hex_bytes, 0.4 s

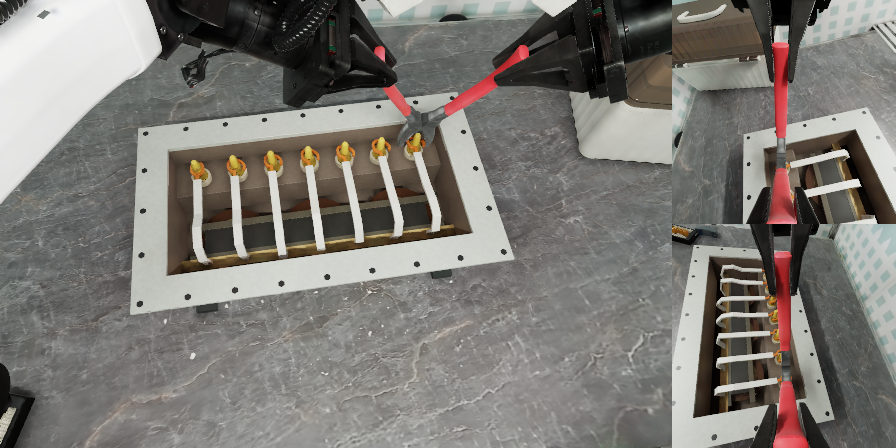R 169 315 314, -81 57 11, 0 -19 98, 15. L 47 316 312, 84 52 12, 2 19 -98, 15. Camera 565, 1 91 42, 100 -1 0

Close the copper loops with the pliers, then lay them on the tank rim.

88B7E584F81F7FE7D9FFF8A482B85C7CD7F884DFFF
